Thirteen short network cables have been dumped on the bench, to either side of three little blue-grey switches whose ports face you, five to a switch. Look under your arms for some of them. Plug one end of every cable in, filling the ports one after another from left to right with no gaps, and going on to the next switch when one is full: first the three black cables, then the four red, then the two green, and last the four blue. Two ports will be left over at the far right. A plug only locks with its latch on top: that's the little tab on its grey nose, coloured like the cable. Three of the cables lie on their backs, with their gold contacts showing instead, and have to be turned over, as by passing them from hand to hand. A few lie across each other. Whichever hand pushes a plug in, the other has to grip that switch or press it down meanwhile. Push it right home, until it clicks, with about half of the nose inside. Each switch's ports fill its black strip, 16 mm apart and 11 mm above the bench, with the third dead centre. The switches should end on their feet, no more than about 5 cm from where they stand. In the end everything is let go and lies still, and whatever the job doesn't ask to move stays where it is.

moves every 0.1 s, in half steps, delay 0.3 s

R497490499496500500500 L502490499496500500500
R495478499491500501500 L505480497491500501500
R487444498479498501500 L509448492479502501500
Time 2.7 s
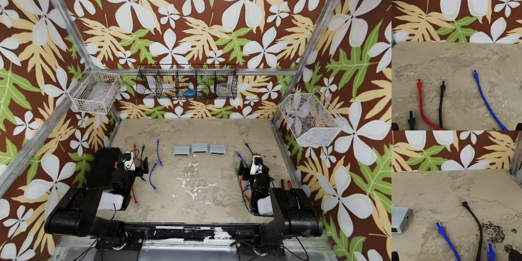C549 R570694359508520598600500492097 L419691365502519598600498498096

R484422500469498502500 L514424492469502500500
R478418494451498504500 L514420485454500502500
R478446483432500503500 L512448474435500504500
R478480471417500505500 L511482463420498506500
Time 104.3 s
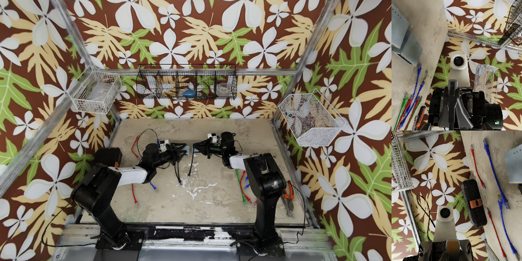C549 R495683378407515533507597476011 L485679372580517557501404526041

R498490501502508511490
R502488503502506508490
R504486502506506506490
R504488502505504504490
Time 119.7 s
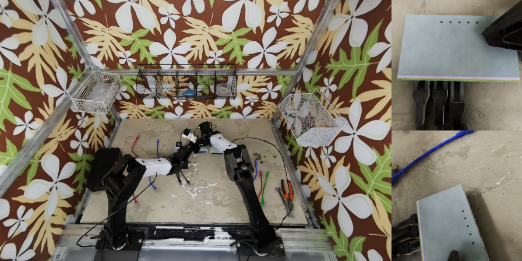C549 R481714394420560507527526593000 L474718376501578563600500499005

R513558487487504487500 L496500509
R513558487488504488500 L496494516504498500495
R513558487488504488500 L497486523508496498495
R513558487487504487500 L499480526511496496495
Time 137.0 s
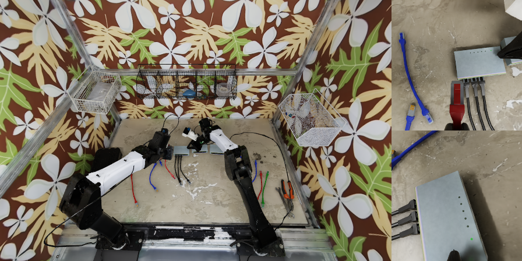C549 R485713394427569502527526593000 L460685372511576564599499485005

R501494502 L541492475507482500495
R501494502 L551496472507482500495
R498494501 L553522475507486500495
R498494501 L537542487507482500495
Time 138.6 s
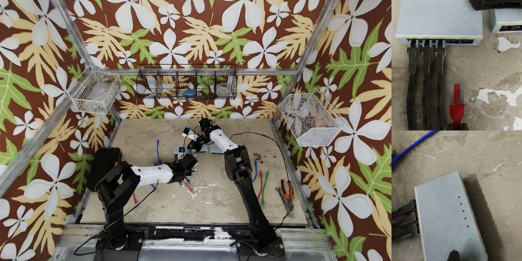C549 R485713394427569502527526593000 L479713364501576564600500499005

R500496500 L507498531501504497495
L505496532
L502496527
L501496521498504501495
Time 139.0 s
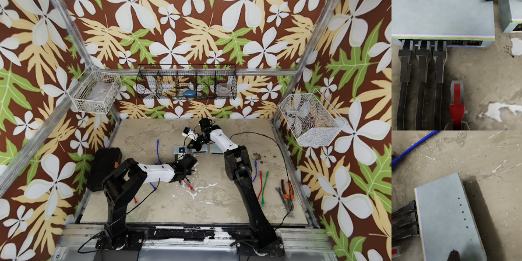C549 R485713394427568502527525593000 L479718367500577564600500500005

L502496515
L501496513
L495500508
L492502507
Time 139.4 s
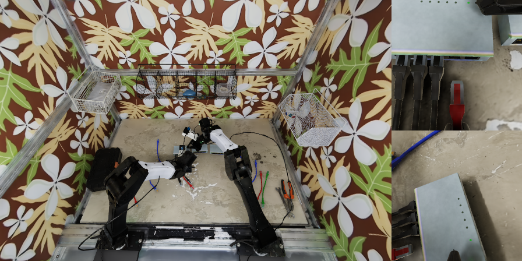C549 R485713394427568502527525593000 L480718371501577564600499500005

L492502507
L492500507
L492498507
L492498507
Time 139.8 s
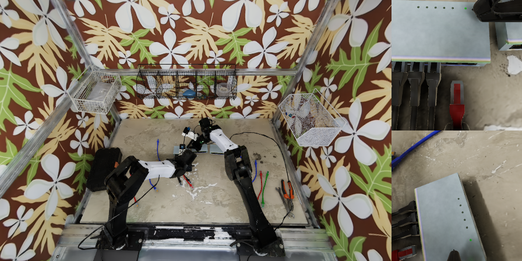C549 R485713394427568502527525593000 L480718372502577563600498499005

L493498509
L493498509
L493498509
L496498509
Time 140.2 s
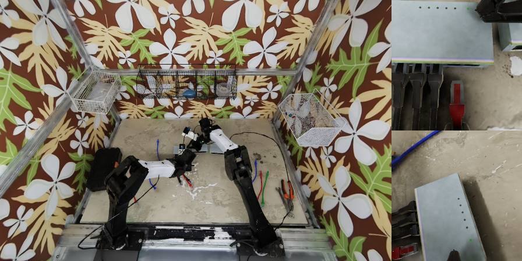C549 R485713394427568502527525593000 L479718372502577563600498499005

L496498509
L496498509
L496498509
L496498509
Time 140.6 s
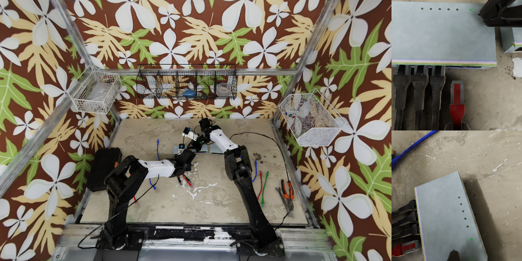C549 R485713394427569502527526593000 L479718373502578563600499499005

L498496508
L497496507
L497496507
L498498504
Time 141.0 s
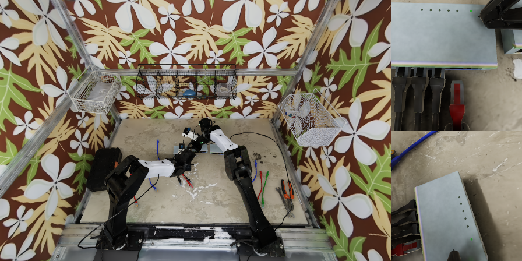C549 R485713394427569502527526593000 L479719373502578563600499499005

L499498503
hold
hold
hold
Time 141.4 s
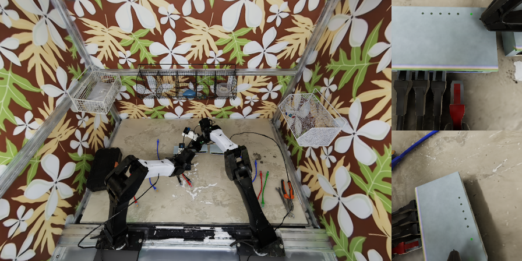C549 R485713394427569502527525593000 L479718374502577563600499498005

hold
L498500501
L499500503
hold
L499500503
L499500503
L498500504
L499498505
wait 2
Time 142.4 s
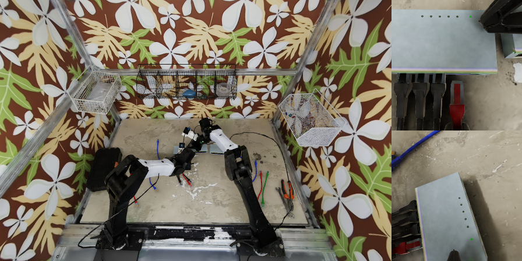C549 R485713394427569502527525593000 L479718374502577563600500498005

L501500502
hold
hold
hold
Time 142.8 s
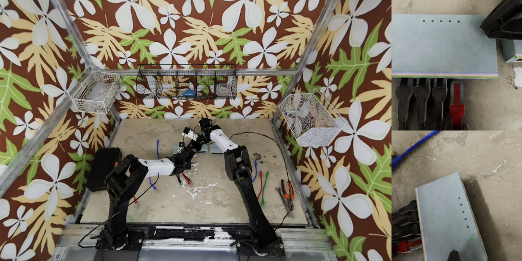C549 R485713394427569502527525593000 L478718375501577564600499498005

hold
R500512500
R500522500 L500502500
R502530499497500499500 L501500502
R504530500498502497500 L499500503
R505532501497502495500
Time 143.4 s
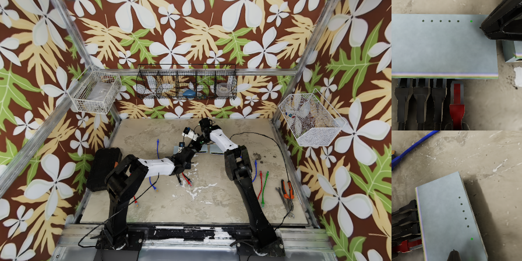C549 R485713394427569502527526593000 L478718375501577563600500498005

R508538498493502492500 L499500503
R508536498493502492500
R508536498493502492500 L500500504
R508536498493502492500 L500500504
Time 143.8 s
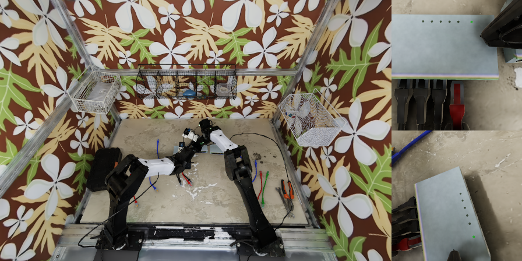C549 R485714393427569501527526593000 L478718375501577563600500498005

R508536498493502492500 L500500504
R508538498493502492500
R506538499494502494500
R509548495492502491500 L500500504
R512558493491504489500 L500500507
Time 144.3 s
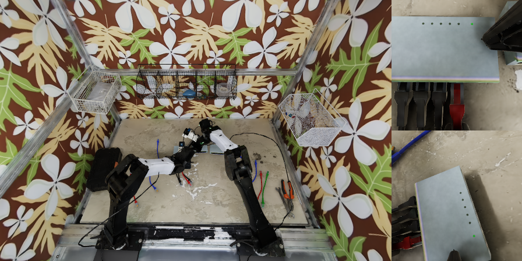C549 R485714393428569501527527592000 L478718376501577563600500498005

R512556493491504489500 L498500508
R512556493491504489500 L496500509
R511556491491504489500 L496498509502500499495
R511556491492504491500 L496498512
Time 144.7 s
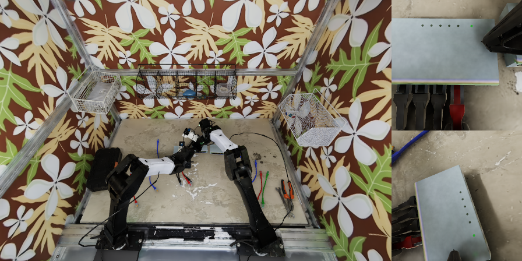C549 R485714393428569501527527592000 L478718377501577563600500498005

R511556491492504491500 L496492516506496499495
R512556493492504491500 L497486523510494497495
R512554493491504489500 L499480526514494496495
R513554495493504488500 L500476531516492495495
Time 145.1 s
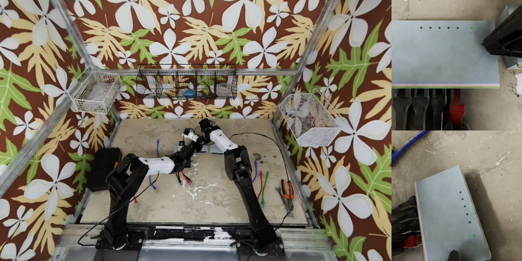C549 R485714393428569501527528592000 L478718377502578563600499497005

R512554493493502488500 L500476531516492495495
R512554493493502488500 L499476529514492496495
R513554495493502488500 L499476526514494496495
R512554493493502488500 L498476524514494496495
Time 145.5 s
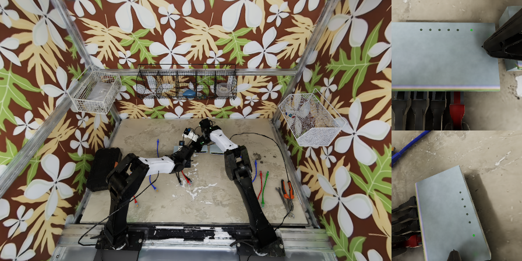C549 R485714393427569500527528592000 L478718378502578563600499497005

R511548496495502491500 L500480519512494497495
R510542497498502492500 L502484515510496497495
R508536498499502494500 L502488511506496499495
R503530498 L502490508
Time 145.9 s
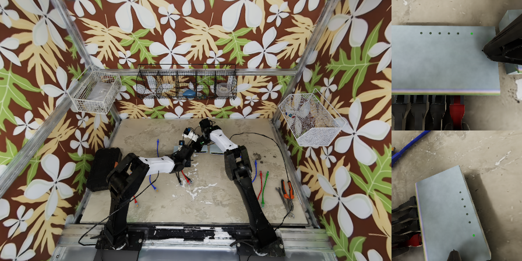C549 R485714393428569500527528592000 L478718379503577564600499498005

R504526500500500496500 L505494504504498500495
R504520502502500496500 L505496501503500501495
R505518504 L504496500
R502518503 L503498501
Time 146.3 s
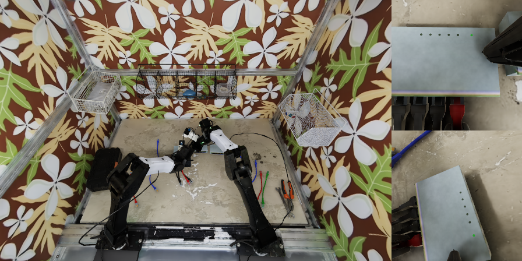C549 R485714393427569500527529592000 L479718379503577564600498498005

R504520502 L503496501
R502518503 L503496501
R504518502 L503496501
R504518502 L503496501
R504518502 L501498502
R504518502 L499498503
R504518502 L500496504
R504518502 L499498503
R504518502 L499498503
R505518504 L499498503
R504518502 L499498503
R504518502 L499498503
R504518502 L501500502500498500495
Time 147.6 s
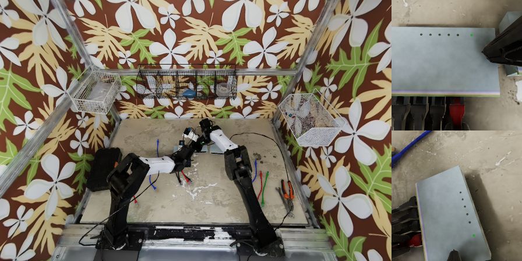C549 R485714393427568500527529592000 L479718379502577564600499498005

R504518502 L503502498498500501495
R502512503503500498500 L503502498498500501514
R502504503 L502500499497500499507
R501480506509500504500 L502498499497500499505
R500456507511498507500 L500502493
R497436507515498510500 L499490487493502500500
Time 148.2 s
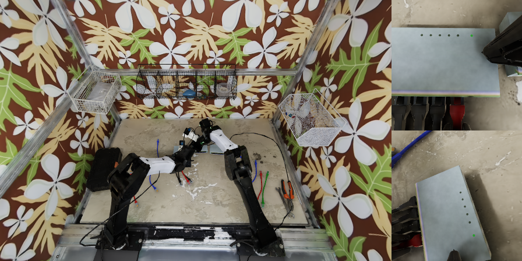C549 R485714393427568500527529592000 L479718379501576565600500499011

R494416506517496513500 L498474485493502500500
R494408506517496513500 L497452476491502501500
R494400506516496511500 L495430468493502500500
R494380506514496512500 L474434460492498498500
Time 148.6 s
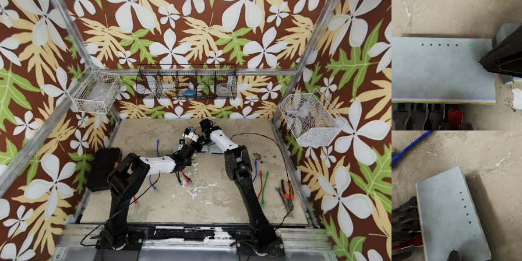C549 R485714393427568501527528592000 L479717380501575566600500499013

R496358505514498512500 L453452453489494497500
R495356503510502517500 L426482446483492499517
R496364498506506522500 L406512437475490501517
R497374495504508526500 L397522438472488500509
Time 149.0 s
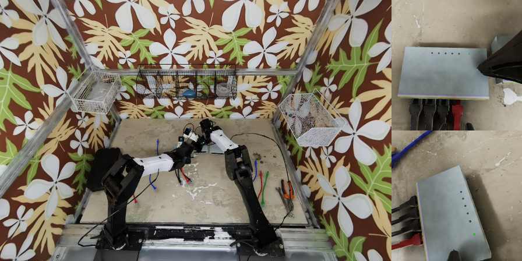C549 R486714393427568501527528592000 L478708379501574567600499500013

R498384489497512530540 L405518438475490497500
R494386490496516535540 L414512437475492494500
R492386491495518538528 L417510435475492494500
R487382498500512535500 L444510445478496494500
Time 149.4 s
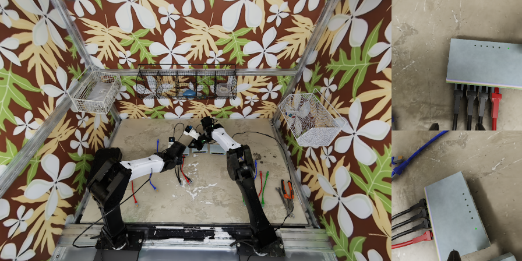C549 R487709392427568503531530590007 L465706375495577564600500508029

R483374503504512537500 L443514443478496494500
R485374502502512538500 L438518439475496494500
R490378492496514540500 L422520432473494493500
R489378497501510537500 L439516441477498493500
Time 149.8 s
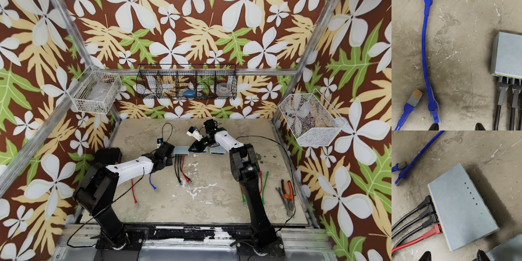C549 R489709390424564505539540583042 L452705371491579561599499515029

R489378497503512536500 L443516441477500493500
R489380497501512537500 L441518437475500494500
R490378492499514538500 L430520430473498493500
R490380499504510535500 L445518440475500494500
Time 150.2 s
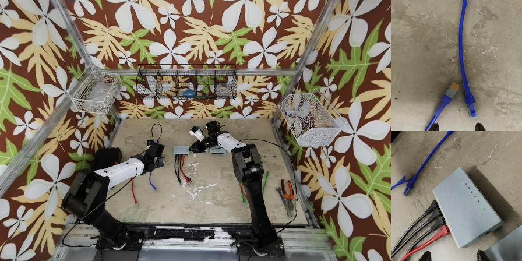C549 R490707388420559508544550575042 L440705367488582556597498523029

R490380499504510537500 L449518438475502494500
R492380498504510537500 L447522434475502494500
R495380491499512538500 L435522427473500493500
R492382495504508535500 L450520437476500491500
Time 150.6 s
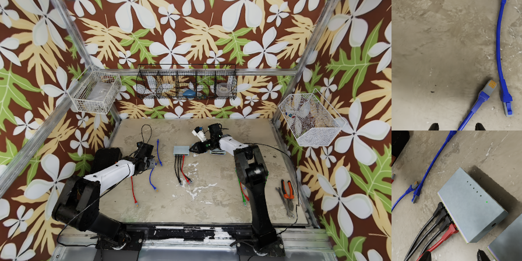C549 R491705386417554512548559565042 L428705364486584552596498529029

R492378498504510535500 L456518438476502491500
R492378495504512537500 L454522434475502489500
R497382490501514537500 L449524430475502489500
R499380491498518539500 L454532434477500488500
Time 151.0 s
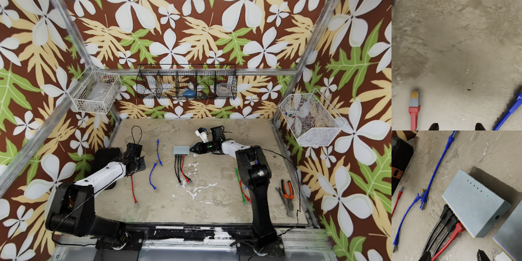C549 R492704385414549517550568555042 L416705360483587547594500535029

R501376490495522543500 L470542439477504488500
R503374489492526545500 L495546449481508488500
R503372489492528545500 L510544459484510489500
R503372493493530546500 L521536469488510488500
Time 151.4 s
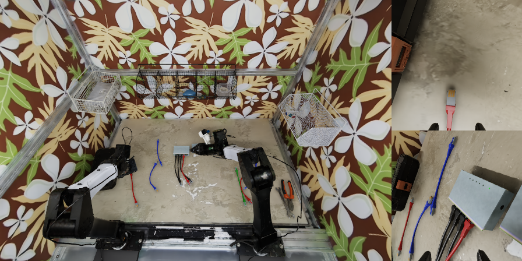C549 R493702382413543523549577541042 L405706355480589541592501540029

R503372493493530546500 L522528475490508487500
R505374492493530546500 L522522475490508487500
R507376491493532544500 L521522473488508488500
R505376490493532544500 L521522473488508488500
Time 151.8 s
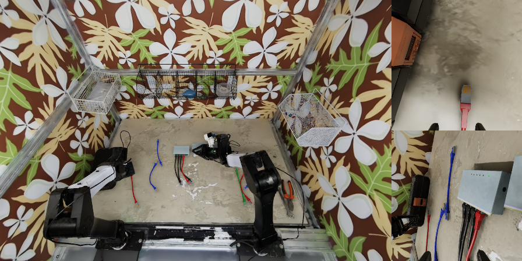C549 R496700378413536533543588518042 L402709353481590539592503540029

R502376487493530544500 L520522472488506488500
R501380486493530544500 L519520473489506490500
R501384486494528541500 L513514478491504493500
R498392489500520535500 L508506486495502496500
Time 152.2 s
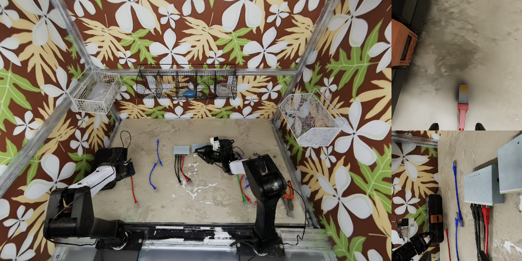C549 R499696376417531546533594496042 L403710353483591539592501539029

R498394492503516533500 L503500493
R499398491504516530500
R499402487504516530500
R496402489509510527500 L498496501
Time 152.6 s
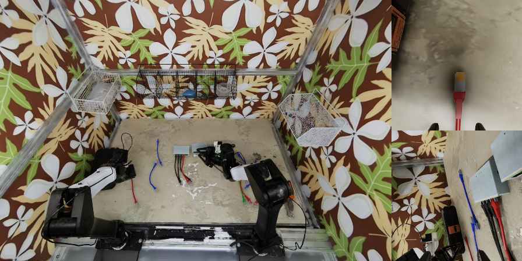C549 R501693374422528556519596479042 L405712350487593535593499537029

R494404490511508526500 L498496501
R496406489510508524500 L498496501
R493410488512504521500 L498496501
R490410492517500518500 L498498504
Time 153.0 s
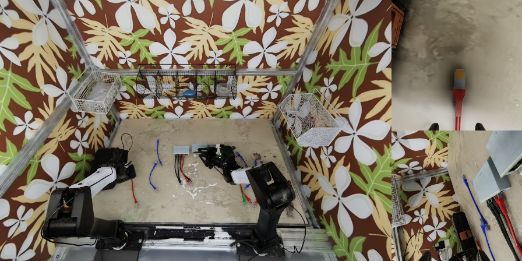C549 R502691373426527562509595470042 L405713349487593535593499537029

R489414493519496516500
R489418493520494514500
R486418492522492513500
R486416492522492513500
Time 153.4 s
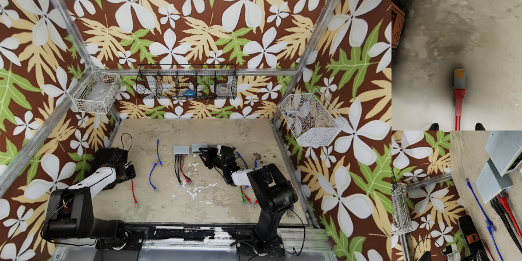C549 R503690372429526565504594466042 L405712349487593535593499537029

R486424492521492511500
R489442493517494509500
R492470495509494504500
R496492498
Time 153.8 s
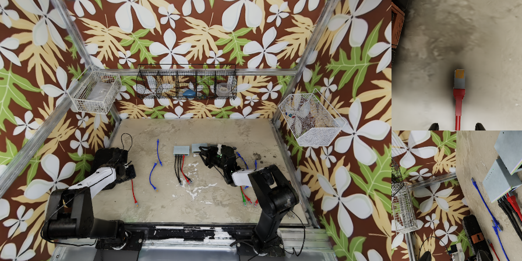C549 R503685372428522566501595470042 L405712349487593535593499537029

hold
hold
hold
hold
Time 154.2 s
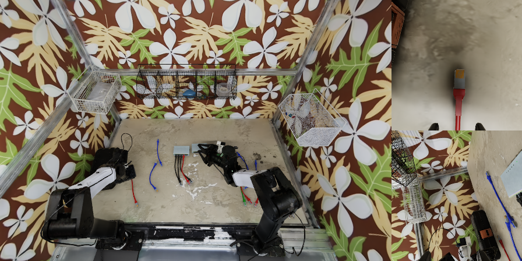C549 R501679371426516565499597475042 L405712349487593535593499537029

hold
hold
hold
hold
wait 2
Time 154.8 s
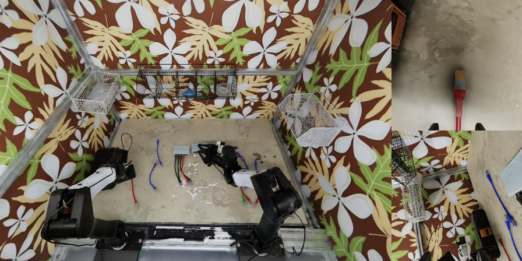C549 R501680371425516565499597475042 L405712349487593535593499537029

R499496503
hold
hold
hold
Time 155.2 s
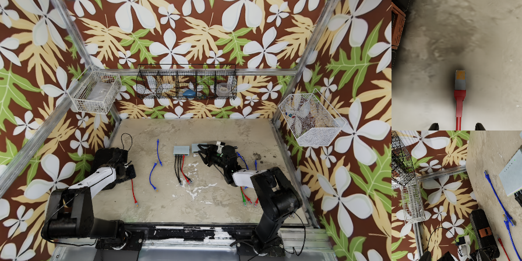C549 R501680371425517565499597474042 L405712349487593535593499537029

hold
L502500503500502500500
L501500506500506500500
L499512514500506500500
L497520523500508500500
L499518522500506500500
L500516523502506499500
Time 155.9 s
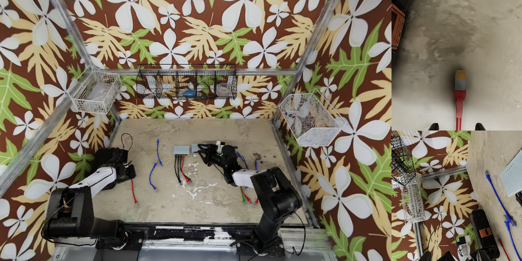C549 R501680371425516565499597475042 L405713350487593535593500536029

L500512523504506500500
L500514523503504498500
L501514518
L501512518
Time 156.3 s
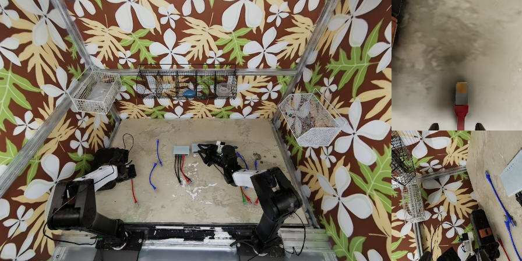C549 R501680371425516565499597475042 L404717352486593534594501535029

L504506514503504498500
L504506514503504498500
L505508516503504498500
L504510514
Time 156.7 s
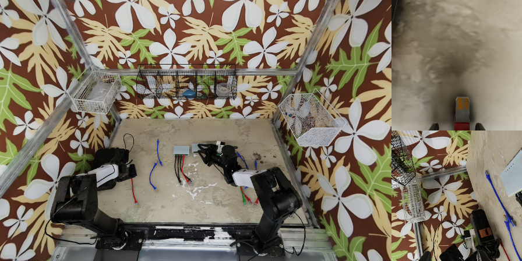C549 R501680371425516565499597475042 L403719354486593534594501535029

L503506510
L504500507
L505500504
L507500503
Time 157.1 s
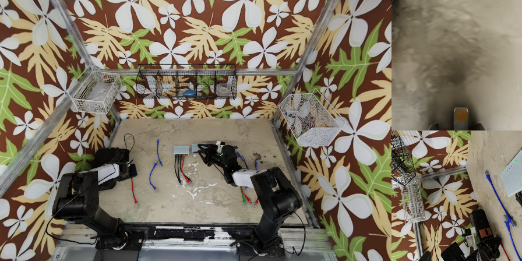C549 R501680371425516565499597475042 L403721356486593535594501535029

L505500501
L505502501
L505502501
L504500500
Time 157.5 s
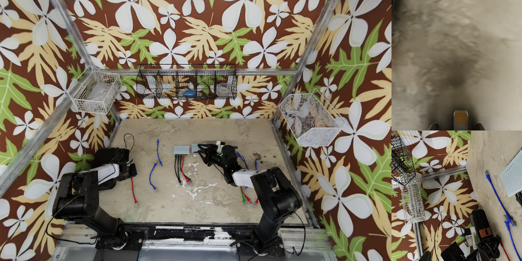C549 R501680371425516565499597475042 L403721356486593535594501535029

L503500501
hold
hold
hold
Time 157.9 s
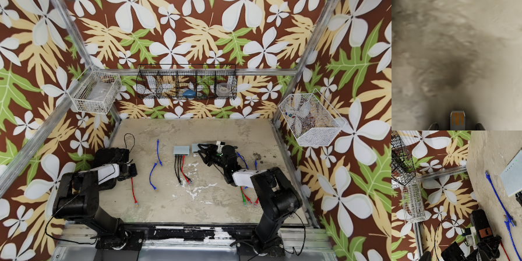C549 R501680371425516565499597475042 L403721356487593535594500534029

L500500500500500500470
L499500498500500500470
L500500500500500500489
L500500500500500500489
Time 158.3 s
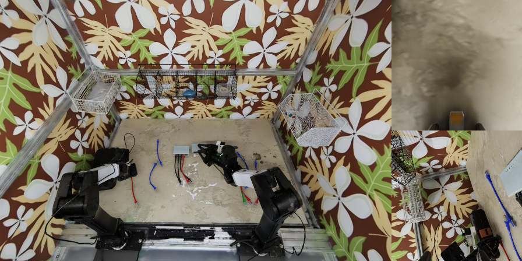C549 R501680371425516565499597475042 L403721356488593536594500534020

L499500498500500500489
L499492498
L499484498
L499452498
L501420497
L505386497
L510374489498502497490
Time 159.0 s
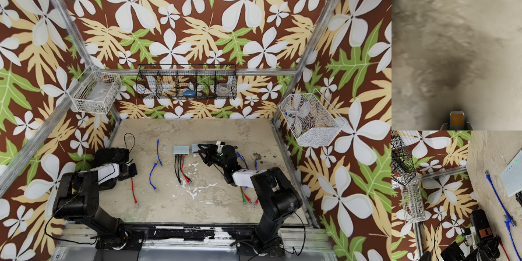C549 R501680371425516565499597475042 L403720356488593535594500534011

L529378483493502485490
L548386476488502477490
L577404477486504462490
L600416480486504453490
